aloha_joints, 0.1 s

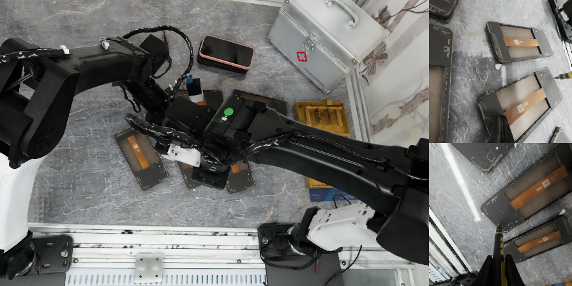R joints 55 90 65 -65 1 -15, 150 -86 95, -1 -3 -100, 94 -34 0, 14. L joints -33 131 91 -49 51 52, 284 -28 21, -43 -63 -65, -87 10 48, 0. Camera -8 10 707, 34 -17 -93, -6 -99 15
[-0.567, 2.290, 1.580, -0.858, 0.885, 0.907, 0.00, 0.961, 1.575, 1.136, -1.139, 0.011, -0.254, 0.15]

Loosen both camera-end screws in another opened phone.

[-0.570, 2.304, 1.573, -0.860, 0.840, 0.902, 0.00, 0.969, 1.587, 1.112, -1.111, 0.013, -0.971, 0.00]
